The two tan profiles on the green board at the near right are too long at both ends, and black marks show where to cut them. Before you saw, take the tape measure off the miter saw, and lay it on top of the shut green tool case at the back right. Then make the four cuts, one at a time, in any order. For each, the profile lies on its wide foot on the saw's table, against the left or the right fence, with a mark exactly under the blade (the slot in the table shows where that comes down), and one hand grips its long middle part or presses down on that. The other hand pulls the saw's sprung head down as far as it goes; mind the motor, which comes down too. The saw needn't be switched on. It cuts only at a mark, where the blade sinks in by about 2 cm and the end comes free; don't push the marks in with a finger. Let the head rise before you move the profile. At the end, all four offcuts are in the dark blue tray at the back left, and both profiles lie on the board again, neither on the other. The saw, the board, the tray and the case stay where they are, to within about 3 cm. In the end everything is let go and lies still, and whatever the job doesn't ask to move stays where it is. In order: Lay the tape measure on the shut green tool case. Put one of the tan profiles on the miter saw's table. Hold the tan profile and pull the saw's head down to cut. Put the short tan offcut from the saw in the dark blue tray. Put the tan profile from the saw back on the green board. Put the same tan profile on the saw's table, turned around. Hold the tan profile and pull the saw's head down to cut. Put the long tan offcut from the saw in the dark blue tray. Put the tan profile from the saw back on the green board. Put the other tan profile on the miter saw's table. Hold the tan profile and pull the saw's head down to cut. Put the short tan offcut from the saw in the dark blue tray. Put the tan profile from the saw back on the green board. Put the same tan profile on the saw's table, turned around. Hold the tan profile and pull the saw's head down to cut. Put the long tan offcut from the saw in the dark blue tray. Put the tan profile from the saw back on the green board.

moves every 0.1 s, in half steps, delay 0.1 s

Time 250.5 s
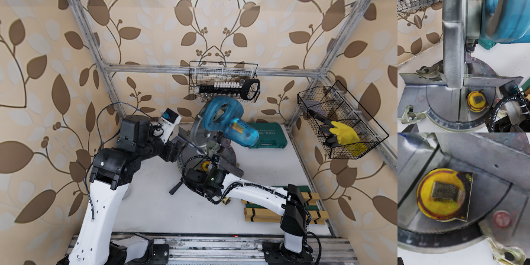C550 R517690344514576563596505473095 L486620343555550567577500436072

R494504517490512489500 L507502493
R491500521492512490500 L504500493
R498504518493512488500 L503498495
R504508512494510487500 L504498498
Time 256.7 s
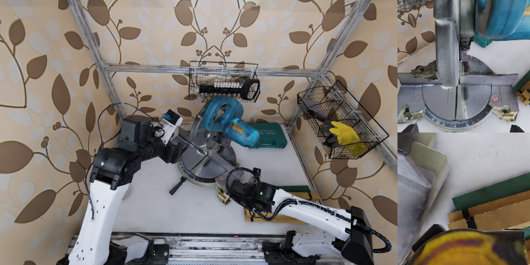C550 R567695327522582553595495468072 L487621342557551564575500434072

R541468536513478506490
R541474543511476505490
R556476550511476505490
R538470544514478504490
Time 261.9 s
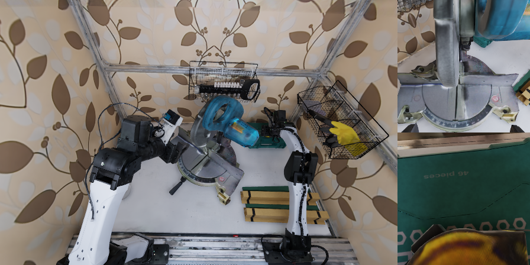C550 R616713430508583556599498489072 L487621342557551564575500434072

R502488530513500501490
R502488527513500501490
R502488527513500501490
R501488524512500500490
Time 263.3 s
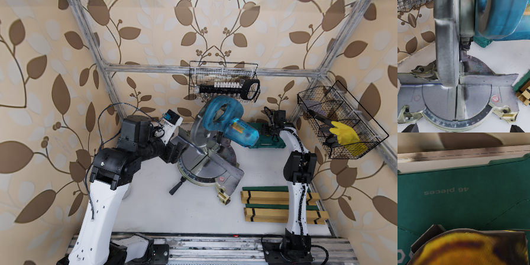C550 R616713434508580560599499489072 L487621342557551564575500434072

R499490502
R500492500
R500492500
R500492500
R500492500
R500492500
R500492500
R500492500
R500492500
R500494500
R500494500
R500494500500500500520
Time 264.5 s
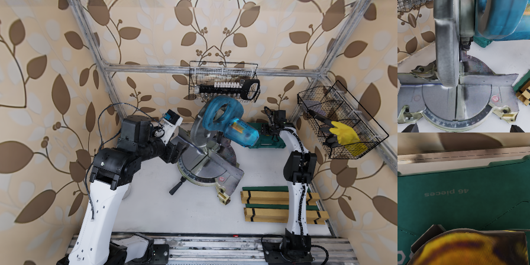C550 R616713434508580560599499489072 L487621342557551564575500434072

R500494500500500500520
R500494500500500500517
R498508492
R498516489493500500500
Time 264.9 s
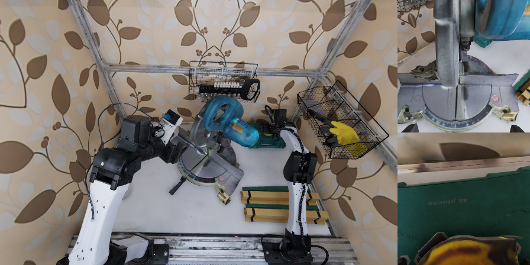C550 R617710436508578562599499489091 L487621342557551564575500434072

R498516489493500500500
R498496477493500500500
R498474466494500501500
R496440436493496500500
R492410416495490497500
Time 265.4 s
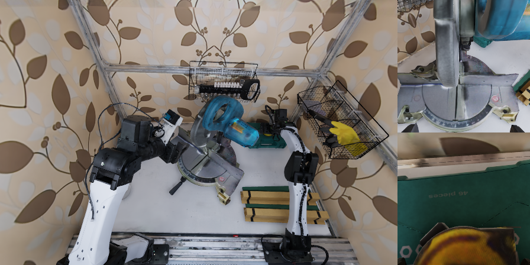C550 R616707431508579560599499489091 L487621342557551564575500434072

R487428406490476494500
R482462405486466489500
R486508425483468489500
R481542422476462489494
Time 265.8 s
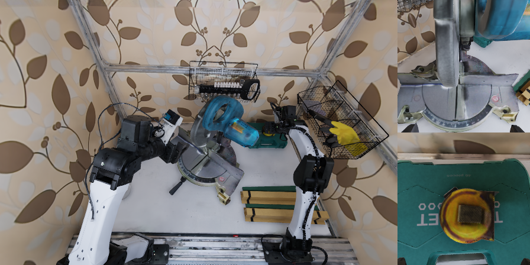C550 R614691418504579561600495500091 L487621342557551564575500434072

R479548418475458487494
R483536430480464490500
R480518428483460489500
R479512425484456488500
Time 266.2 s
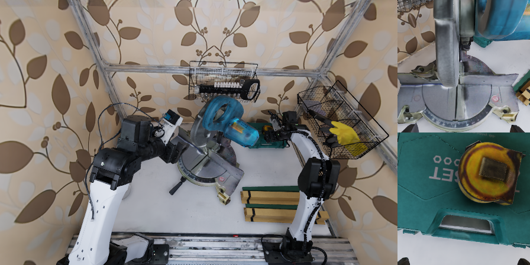C550 R611696408500584554598490516086 L487621342557551564575500434072

R482520432485464490500
R480524423480460490495
R479528418479458489495
R481528426479464491500
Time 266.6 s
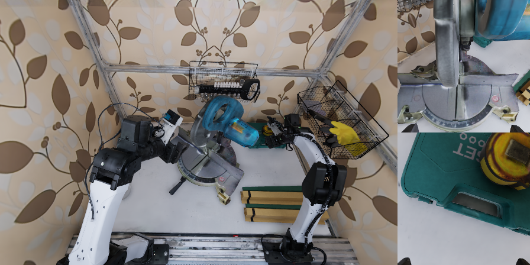C550 R609695399496587550593486533082 L487621342557551564575500434072

R480526420479460491500
R477526414479456489500
R480528423479462491500
R480526416478460490495
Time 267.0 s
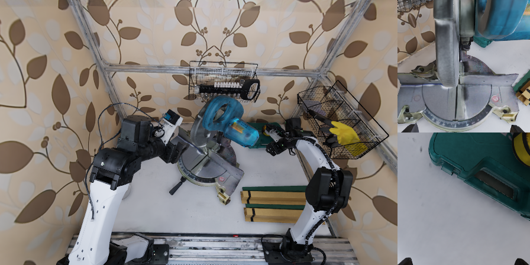C550 R607696387493590542584482552081 L487621342557551564575500434072

R481526412478456490495
R481530422478462493500
R483528415477458492500
R485528409476456489500
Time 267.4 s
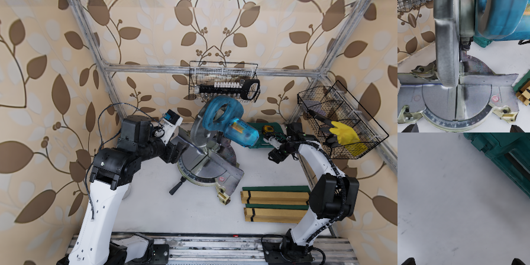C550 R606696378492593536573481566076 L487621342557551564575500434072

R484530418477462492500
R488526411475460491500
R491526406474456488500
R492530416475462491500
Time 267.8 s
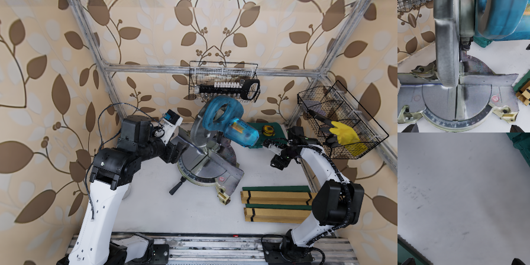C550 R605696368491595530559481579076 L487621342557551564575500434072

R496528407473460490500
R499528402473456487500
R500528415474464488500
R503526407473460487500
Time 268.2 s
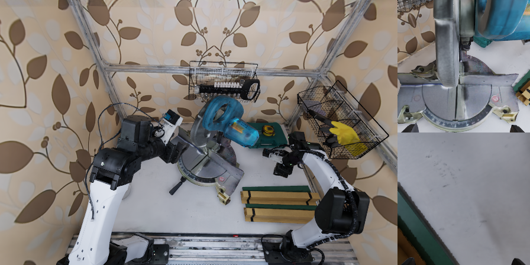C550 R604697357492597522543483589076 L487621342557551564575500434072

R504526401471456486500
R503528410472464489500
R504526408472462489500
R505524411472462489500
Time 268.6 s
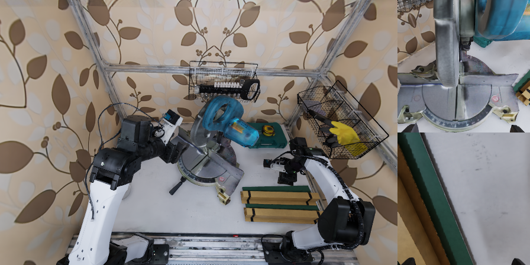C550 R605698348495598517527485595076 L487621342557551564575500434072

R504526408472462489500
R503534421473470490500
R502542437474476493500
R500548448475482494500
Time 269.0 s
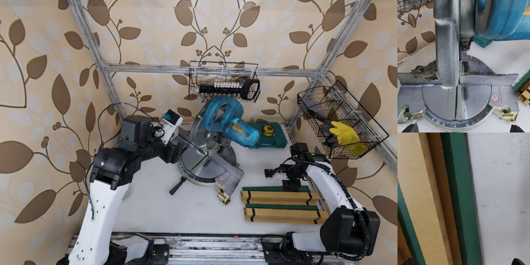C550 R605699340498599512514489598076 L487621342557551564575500434072

R499546457479484496500
R499540464483486496500
R499532468485488497500
R498530470485488497500
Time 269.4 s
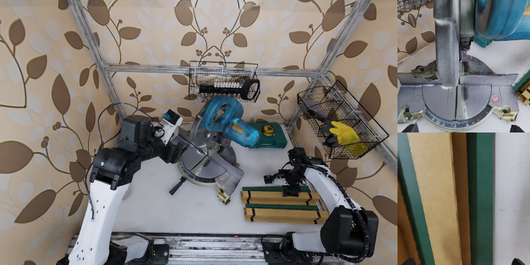C550 R606704336499600507508493599076 L487621342557551564575500434072

R498530470485490497500
R499532468485490497500
R497526472485490497500
R497520475487492499500
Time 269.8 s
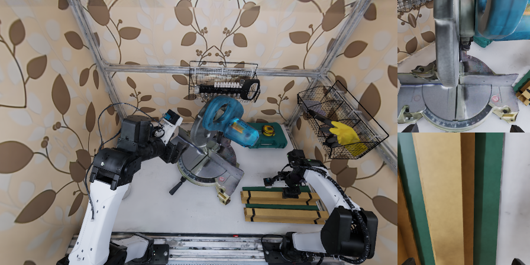C550 R606707334500600506505494600076 L487621342557551564575500434072

R498516477487494499500
R496516476487494499500
R497518475486494500500
R497518475484494499500
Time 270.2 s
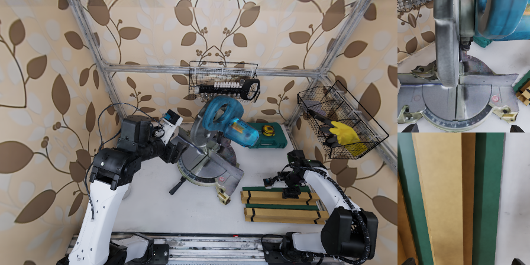C550 R606707334500600507504493600076 L487621342557551564575500434072

R496516476486496500500
R497512482488498500500
R498510485490498501500
R499506490493500500500
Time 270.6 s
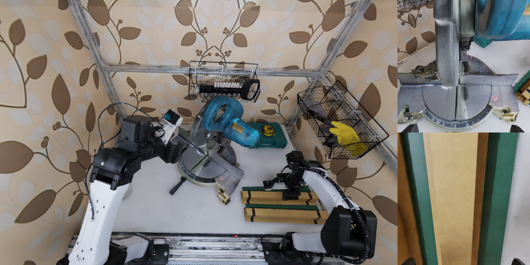C550 R605708332500600503502497600076 L487621342557551564575500434072

R499504494
hold
hold
hold
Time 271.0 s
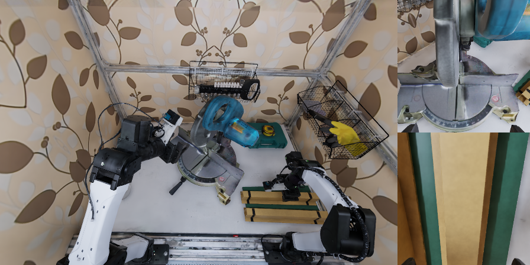C550 R605709332500600501502499600076 L487621342557551564575500434072

hold
R500512500
R500524500
R501544503
R501556510
R502554515507502500500
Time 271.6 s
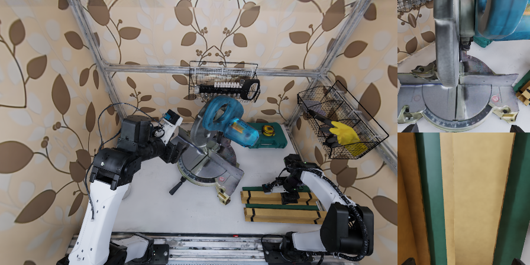C550 R605714329500600497502503600076 L487621342557551564575500434072

R503546521510502499500
R503530525513502499500
R503520525513502499500
R504510524510502499460
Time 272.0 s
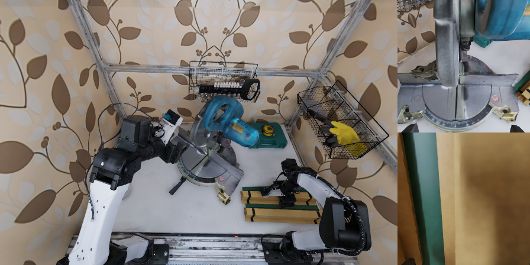C550 R605721328500600497502503600076 L487621342557551564575500434072

R503504521507502500460
R503502518507502500460
R502500511504502500473
R502498508503502499481
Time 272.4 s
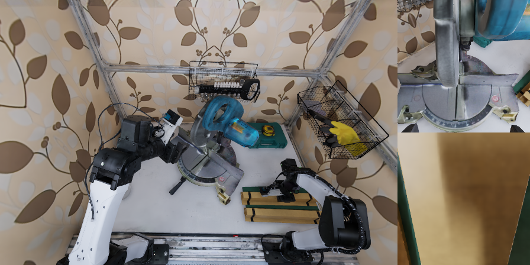C550 R605722330500600499502501600030 L487621342557551564575500434072

R502498508503502499481
R502498508503502499481
R502476508
R502454508
R500408507
R501372506
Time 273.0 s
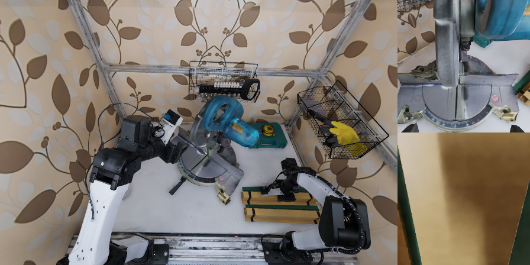C550 R605719331500600498502502600030 L487621342557551564575500434072

R469366492504508500490
R436382473502512501490
R412428453494516501490
R409460449492522502490
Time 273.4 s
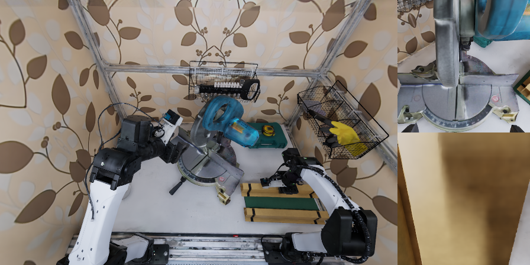C550 R597702332500600502502498600030 L487621342557551564575500434072

R415476458497530501490
R445480474502528501490
R444480480504528500490
R439482480504528500490
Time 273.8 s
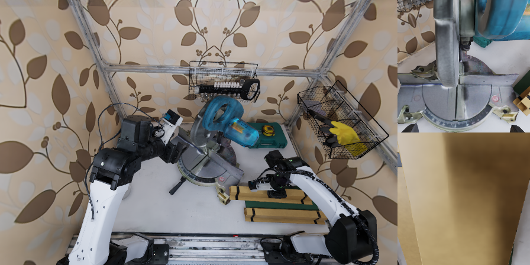C550 R586701327501600499509501600030 L487621342557551564575500434072

R420482477504526500490
R441482484505522503490
R443482489505526503490
R434482491505528503490
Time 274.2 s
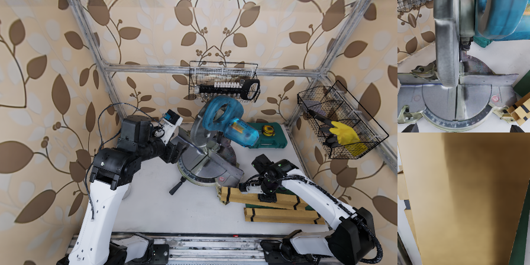C550 R575701323502600499518501598030 L487621342557551564575500434072

R415482488505526503490
R433484493504522505490
R436484504506528506490
R427484510506532506490
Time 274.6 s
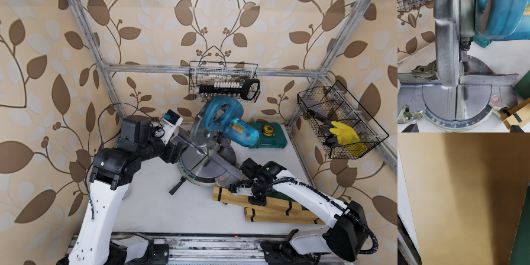C550 R565701320503600498525501597030 L487621342557551564575500434072

R408484514506534506490
R404484531507536507490
R411486550507542507490
R420486558507544507490
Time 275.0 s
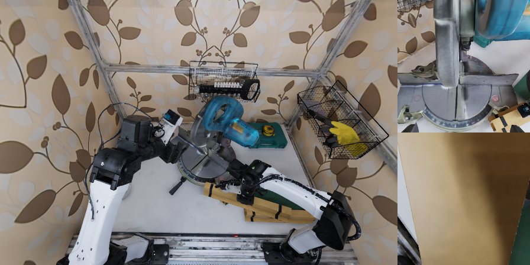C550 R552702323504600498539500592030 L487621342557551564575500434072

R426486567507544507490
R433486571507542507490
R440484571507540507490
R452492564506536506490
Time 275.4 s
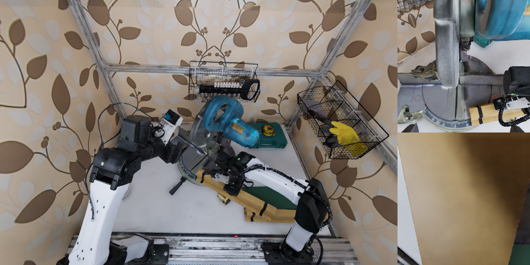C550 R541703333503600499556499583030 L487621342557551564575500434072

R463500554504534505490
R479506536502524504490
R490506522502516504490
R496500514504510505490
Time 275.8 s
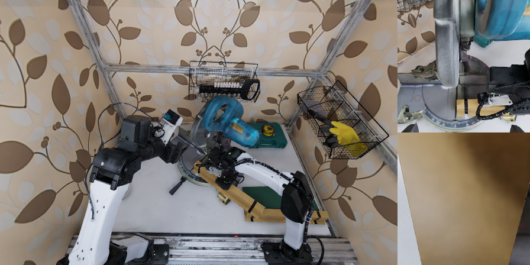C550 R536705339503600499564499576030 L487621342557551564575500434072

R498500511502508504490
R498500511502506504533
R501500510502504504533
R501498510502504504525
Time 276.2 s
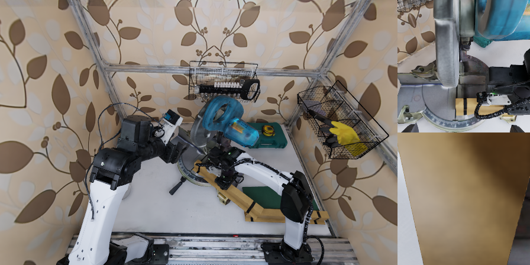C550 R536706339502600500566499575061 L487621342557551564575500434072

R500498507
R500498507
R500498507
R507486500506504509500
R514476490513502513500
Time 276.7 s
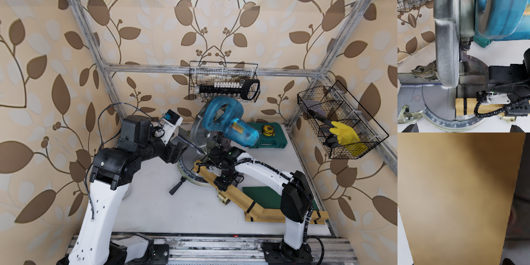C550 R537707340502600500567499575062 L487621342557551564575500434072

R530464472523502524500
R537452464534500536500
R540456464538500544500
R532466473542500546500
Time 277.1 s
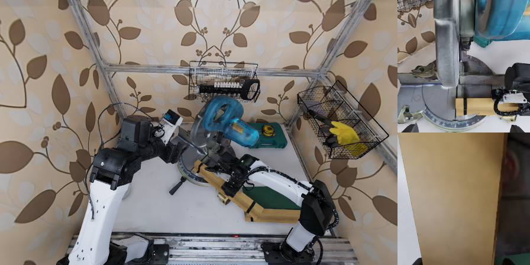C550 R546703331492599510568498573062 L487621342557551564575500434072

R518478483544498547500
R509486489544496547500
R503484495544494547500
R499480502544494547500
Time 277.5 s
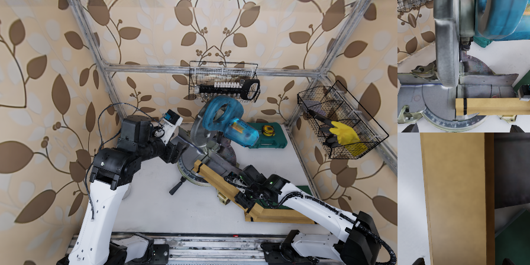C550 R553704325476594525569499572062 L487621342557551564575500434072

R489476510536494537500
R486474510533494533500
R486476510533494530500
R493482503531494529500
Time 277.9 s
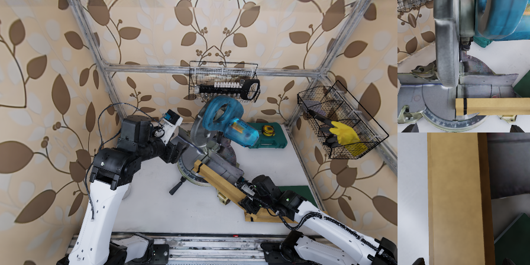C550 R556705323460583539570500572062 L487621342557551564575500434072

R490478508525494523500
R489474510524494522500
R489476510524494522500
R496480502525494523500
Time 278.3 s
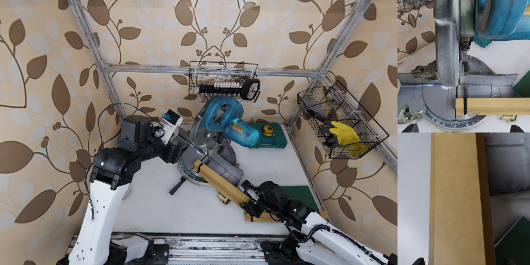C550 R557705322453575545570501572062 L487621342557551564575500434072

R494476501527494524500
R492474505525494521500
R488476507519494515500
R487480509513494509500
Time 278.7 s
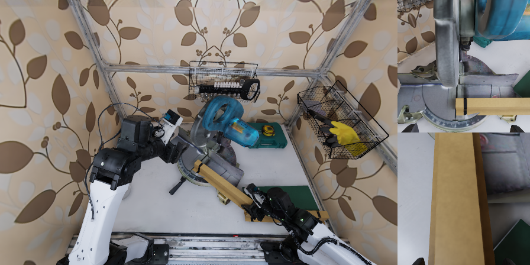C550 R558704321446567552570501572062 L487621342557551564575500434072

R487482509510494506500
R487482509511496505500
R489482510511496505500
R490484508509496504500
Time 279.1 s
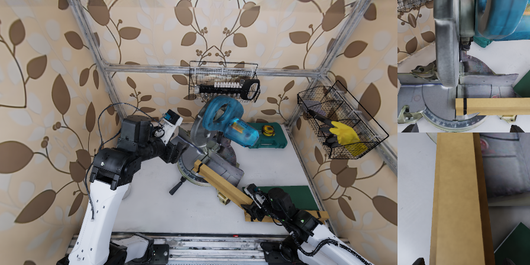C550 R557703321445565552569500572062 L487621342557551564575500434072

R494488506506498502500
R494492501
R497496501
hold
